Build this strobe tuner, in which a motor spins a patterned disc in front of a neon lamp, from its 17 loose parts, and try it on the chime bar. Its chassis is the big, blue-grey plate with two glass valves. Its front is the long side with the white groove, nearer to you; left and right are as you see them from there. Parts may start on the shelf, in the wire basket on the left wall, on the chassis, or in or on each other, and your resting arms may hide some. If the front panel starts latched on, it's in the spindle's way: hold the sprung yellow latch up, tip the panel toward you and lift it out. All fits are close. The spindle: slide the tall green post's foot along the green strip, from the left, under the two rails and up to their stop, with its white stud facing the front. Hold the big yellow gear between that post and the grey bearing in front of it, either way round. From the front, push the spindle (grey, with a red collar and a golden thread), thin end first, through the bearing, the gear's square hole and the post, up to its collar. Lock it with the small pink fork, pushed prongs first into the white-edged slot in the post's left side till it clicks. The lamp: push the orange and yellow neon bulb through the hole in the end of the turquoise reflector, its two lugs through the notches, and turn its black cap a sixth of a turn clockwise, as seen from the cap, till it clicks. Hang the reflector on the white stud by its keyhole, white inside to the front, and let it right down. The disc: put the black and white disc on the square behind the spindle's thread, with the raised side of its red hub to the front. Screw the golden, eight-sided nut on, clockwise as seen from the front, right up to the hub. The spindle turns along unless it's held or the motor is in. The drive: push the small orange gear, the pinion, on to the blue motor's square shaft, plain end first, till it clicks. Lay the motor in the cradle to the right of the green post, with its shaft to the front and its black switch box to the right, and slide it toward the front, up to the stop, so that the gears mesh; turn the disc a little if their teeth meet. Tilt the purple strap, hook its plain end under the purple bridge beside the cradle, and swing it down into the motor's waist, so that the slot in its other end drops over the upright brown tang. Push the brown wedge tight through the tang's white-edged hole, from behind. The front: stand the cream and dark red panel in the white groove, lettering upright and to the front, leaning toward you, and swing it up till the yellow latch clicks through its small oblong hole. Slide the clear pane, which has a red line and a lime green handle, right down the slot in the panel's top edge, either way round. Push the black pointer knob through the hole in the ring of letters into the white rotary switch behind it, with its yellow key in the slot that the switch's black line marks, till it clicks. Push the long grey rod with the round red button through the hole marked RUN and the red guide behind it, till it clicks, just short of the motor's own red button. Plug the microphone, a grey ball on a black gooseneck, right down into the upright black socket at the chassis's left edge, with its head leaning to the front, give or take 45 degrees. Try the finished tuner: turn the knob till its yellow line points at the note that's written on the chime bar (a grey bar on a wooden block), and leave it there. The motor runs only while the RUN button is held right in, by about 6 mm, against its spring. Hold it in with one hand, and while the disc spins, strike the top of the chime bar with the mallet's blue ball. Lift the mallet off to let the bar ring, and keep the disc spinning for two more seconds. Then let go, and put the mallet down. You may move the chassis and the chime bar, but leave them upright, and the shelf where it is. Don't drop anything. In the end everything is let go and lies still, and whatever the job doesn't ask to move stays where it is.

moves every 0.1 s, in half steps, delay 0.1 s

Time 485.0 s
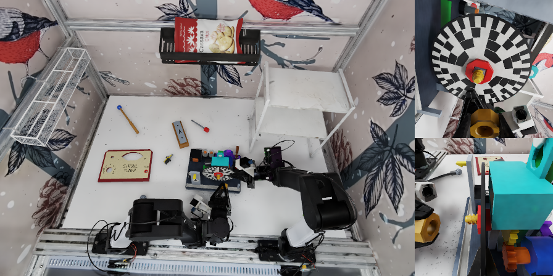C558 R523714340406533509509500600003 L516709329519504598471405509027

R500498504 L473526522502488492490
R500498504 L473526520500488494490
R500498504 L473526518500488496490
R500498504 L475526517500490496490
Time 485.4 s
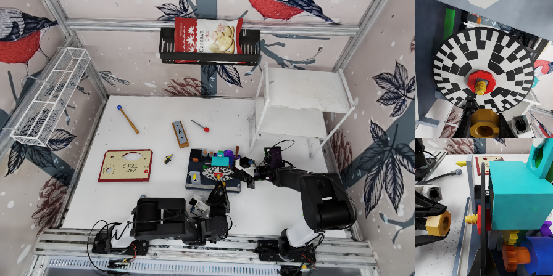C558 R523714340406533509509500600003 L514710331515503599468406508027

R500498504 L479526513500492498490
R500498504 L481524511500492500490
R500498504 L484520507500494500490
R500498504 L484520507502494500490
